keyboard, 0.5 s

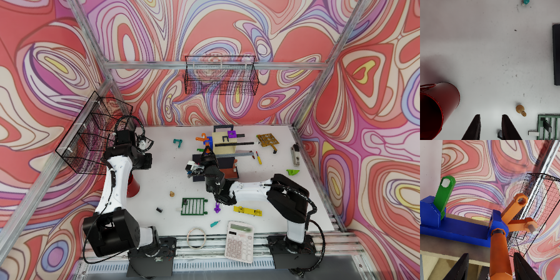R 0 664 482, -9 1 100, -25 -97 -2, 45. L -293 689 426, 3 91 40, 100 -5 2, 21. Camera 890, 1 77 64, 100 -1 0

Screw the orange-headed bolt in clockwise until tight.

R> r1
